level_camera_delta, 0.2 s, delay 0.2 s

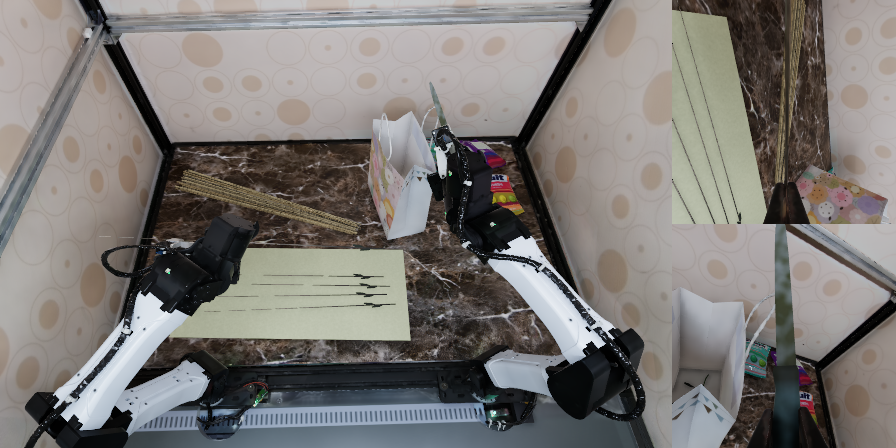R 240 630 558, 13 29 95, 89 -46 1, 17. L -223 715 404, -14 68 72, 13 -71 69, 1. Camera 985, 0 85 53, 100 0 0

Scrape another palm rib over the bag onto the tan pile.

R500500500500500500483 L519367500559503529499
